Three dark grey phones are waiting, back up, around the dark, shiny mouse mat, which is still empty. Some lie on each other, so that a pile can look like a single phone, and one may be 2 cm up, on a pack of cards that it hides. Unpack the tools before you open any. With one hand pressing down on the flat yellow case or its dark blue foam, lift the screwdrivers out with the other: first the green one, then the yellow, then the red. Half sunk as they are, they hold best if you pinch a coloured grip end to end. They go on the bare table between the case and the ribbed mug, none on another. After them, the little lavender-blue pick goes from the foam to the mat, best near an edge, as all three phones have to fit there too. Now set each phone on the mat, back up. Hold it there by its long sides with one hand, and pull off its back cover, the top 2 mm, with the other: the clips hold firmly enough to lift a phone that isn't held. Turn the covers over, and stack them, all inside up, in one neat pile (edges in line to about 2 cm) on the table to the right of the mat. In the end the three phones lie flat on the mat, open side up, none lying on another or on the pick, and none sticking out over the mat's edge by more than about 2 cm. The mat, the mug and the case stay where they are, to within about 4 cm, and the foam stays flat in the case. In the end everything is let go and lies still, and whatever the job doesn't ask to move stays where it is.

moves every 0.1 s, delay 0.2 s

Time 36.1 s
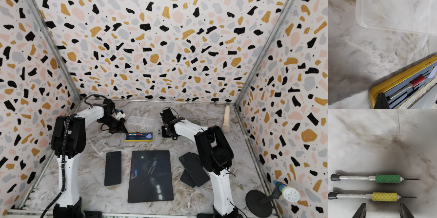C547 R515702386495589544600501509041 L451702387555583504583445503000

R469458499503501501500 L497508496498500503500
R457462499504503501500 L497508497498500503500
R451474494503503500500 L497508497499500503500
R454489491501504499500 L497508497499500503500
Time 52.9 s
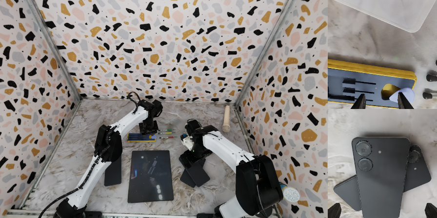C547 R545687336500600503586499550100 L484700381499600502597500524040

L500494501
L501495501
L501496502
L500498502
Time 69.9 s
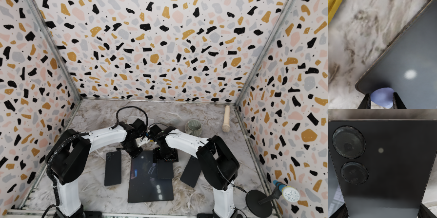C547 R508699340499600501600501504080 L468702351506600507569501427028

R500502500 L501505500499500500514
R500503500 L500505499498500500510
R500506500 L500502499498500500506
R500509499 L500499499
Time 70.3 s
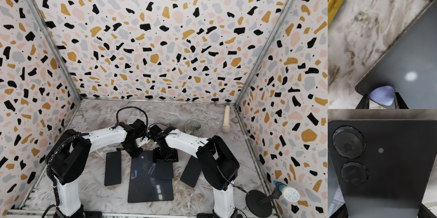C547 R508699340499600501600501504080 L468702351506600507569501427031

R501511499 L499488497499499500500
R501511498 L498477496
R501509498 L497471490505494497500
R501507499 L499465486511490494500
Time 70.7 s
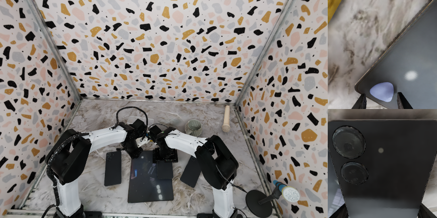C547 R508701340499600501600501504080 L467702350506600506569501427038

R501505498 L500467481517485492540
R501504498 L503474480520483491540
R501504498 L505481483521481490538
R501504498 L505483487522479489518
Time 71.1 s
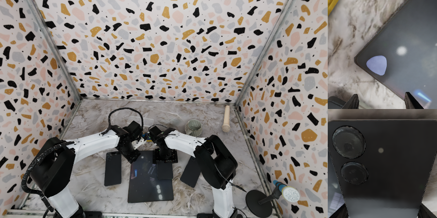C547 R508702340499600501600501505080 L465694344508599515574504433067

R501504498499500499521 L506481491524478488510
R501504498499500499521 L506480492525477488500
R501499498499500499517 L507480492525476488500
R502493498 L508480491525475487500
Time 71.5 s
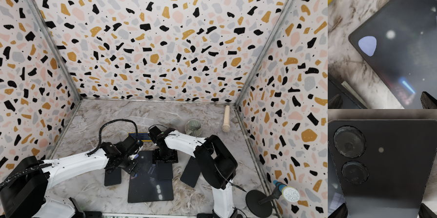C547 R508702340499600502600501505091 L465692334511594534584510446094

R505478498 L511482488525475487500
R507463498500502499500 L513483486525474486500
R506463500 L509485495520479488500
R517461501502507501500 L507485496519479488500
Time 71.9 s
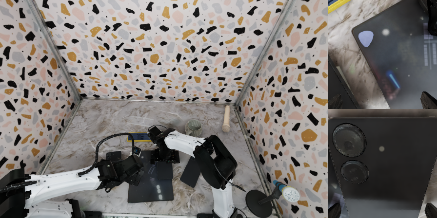C547 R508702339500600500600500505100 L468690326511584554592513462094

R530463499501512501500 L506487494519478489500
R533469497501513500500 L507490490517481492500
R542475495500516499500 L506491489517481492500
R545481493499517499500 L507486490518480491500
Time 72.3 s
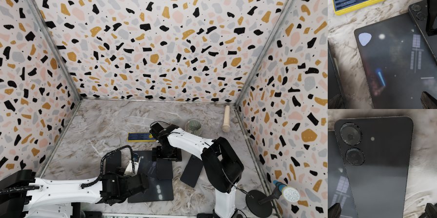C547 R511693339499600502600501499100 L472688320509573568597509477094

R545483493499517499500 L508484490518482491500
R546482495500519499500 L506485491516484492500
R545481495500519500500 L500487495515486493500
R543482494500518499500 L498487497513488495500
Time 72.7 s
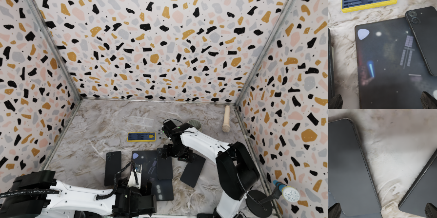C547 R524689338499600502598501482100 L476688313504564577599505491094

R542483493500517499500 L497488500511491497500
R537485492499515499500 L497489502508495499500
R535487492499513499500 L496490504506497500500
R530489493499511499500 L497491504505498502500
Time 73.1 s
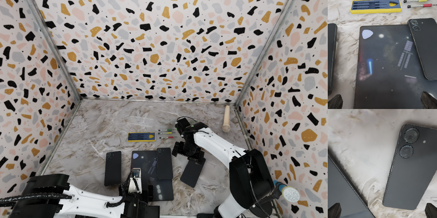C547 R536686337499600502593502464100 L477687311499558582600499502094

R521491493499507499500 L497491504505499502500
R516496494500505499500 L498491503505499502500
R513500494500505499500 L499493503504500502500
R513502495500505499500 L499496502503500502500
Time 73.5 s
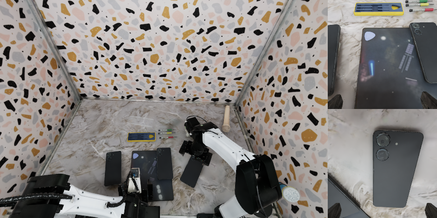C547 R543684337500600502589501454100 L476686312498556583600498504094

R512501498501504500500
R509498501502503500500
R506498502502502500500
R504499502
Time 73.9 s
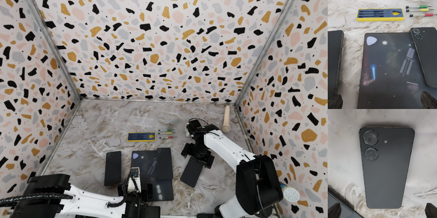C547 R546687334501600499587499451100 L476685312497553585600500504094

R504502501
R505501500
R504499501
R504496502
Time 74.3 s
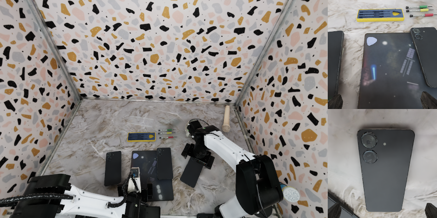C547 R546688334500600500587499451100 L476684312497553585600500504094

R504496502
R505496501
R505496500
R504496500
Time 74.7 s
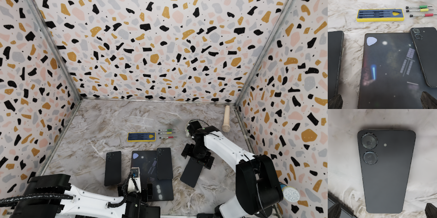C547 R546689335500600500587500451100 L476684312497553585600500504094

R503496500
R502496500
R501497500
R501498501
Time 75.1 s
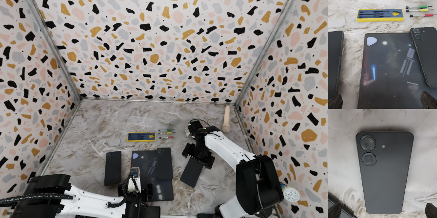C547 R547688335500600501586500450100 L476684312497553585600500504094

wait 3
R500506499
R499512497
R498522495
R497527494
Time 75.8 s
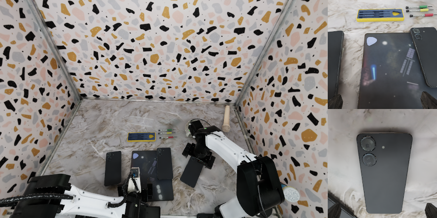C547 R547688335500600502586501450100 L476684312497553585600500504095

R496527497
R495521500
R494519502
R494519501
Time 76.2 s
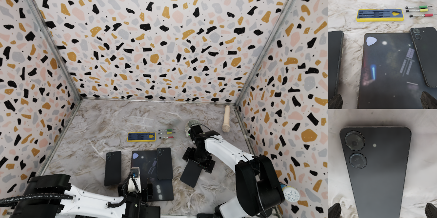C547 R548694332501600500586499450100 L476684312497553585600500504095

R495519500
R496519498
R496517498
R496514499
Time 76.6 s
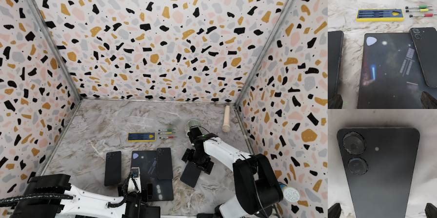C547 R547697333500600501586500450100 L476684312497553585600500504095

R496514499
R497515499
R497514497
R497512497
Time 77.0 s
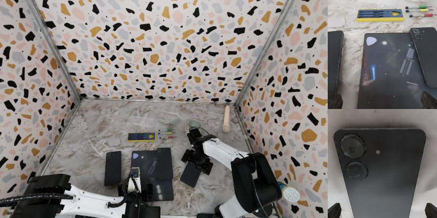C547 R547700333500600502586501449100 L476684312497553585600500504095

R497509498
R498509498
R498509497
R498509497
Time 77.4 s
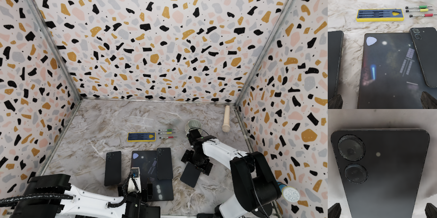C547 R547701333500600502586501449100 L476684312497553585600500504095

R498507497
R499504498
hold
hold
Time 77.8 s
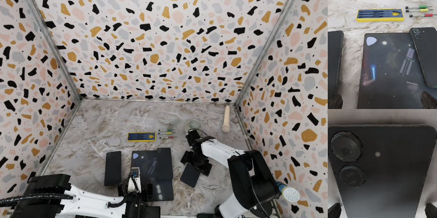C547 R547703332501600501586500450100 L476684312497553585600500504095

hold
hold
R500500499500500500461
R500500499500500500461
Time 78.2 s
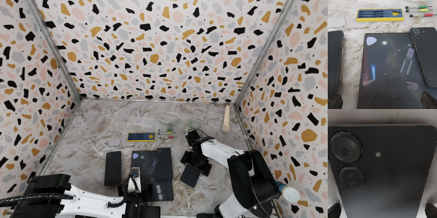C547 R546703332501600501586500449100 L476685312497553585600500504095

R500499499500500500479
R500499499500500500482
R500499499500500500482
R500499499500500500482
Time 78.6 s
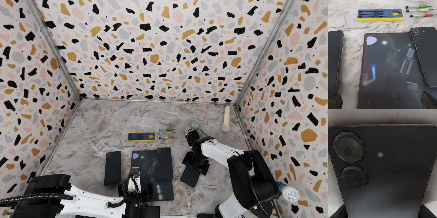C547 R546703332500600501586500449080 L476685312497553585600500504095

R500497499
R500495499
R500491500
R500487501
R500480501
R500473502
R493468505502498501490
R486466508503497501490
R473474508503493501490
